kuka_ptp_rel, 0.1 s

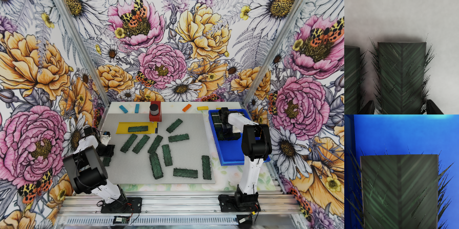R joints 3 119 86 -55 20 91, 392 -342 33, 4 -34 -94, -100 -2 -4, 38. L joints 31 93 55 -43 6 32, 268 441 42, 19 -1 -98, -3 -100 0, 58. Camera -134 51 885, 65 -1 -76, -1 -100 0

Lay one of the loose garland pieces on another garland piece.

R: PTP_REL {A1 0.00, A2 -0.24, A3 0.42, A4 -0.69, A5 0.00, A6 -0.01}
R: GRIP(49.5)
L: PTP_REL {A1 -0.03, A2 0.01, A3 -0.13, A4 0.07, A5 0.00, A6 -0.03}
L: GRIP(57.5)
